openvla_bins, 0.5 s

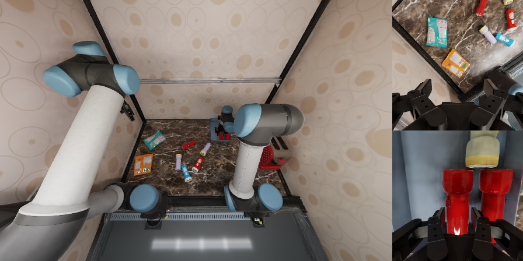R 223 36 1075, 0 65 76, 100 4 -3, 42. L -344 -75 603, -1 64 77, 77 50 -41, 85. Camera 884, 0 -64 -77

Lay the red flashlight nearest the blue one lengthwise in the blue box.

128 113 110 128 128 128 126 128 128 128 128 128 128 255
